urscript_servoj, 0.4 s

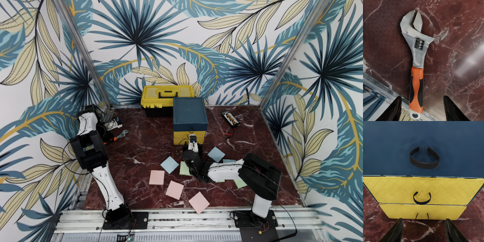R joints 57 106 49 32 52 20, 350 -10 114, 96 3 -29, 4 -100 2, 56. L joints 25 129 111 -67 9 76, 424 475 60, 12 -11 -99, -78 -62 -3, 57. Camera -101 67 882, 62 -3 -78, -2 -100 2
servoj([0.9924, 1.8540, 0.8594, 0.5527, 0.9044, 0.3408]) # right
rq_move(103) # right
servoj([0.4429, 2.2463, 1.9371, -1.1693, 0.1638, 1.3238]) # left
rq_move(101) # left

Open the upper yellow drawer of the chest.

servoj([0.9918, 1.8626, 0.8674, 0.5514, 0.9124, 0.3400]) # right
rq_move(105) # right
servoj([0.4467, 2.2658, 1.9710, -1.2021, 0.1349, 1.3942]) # left
rq_move(103) # left
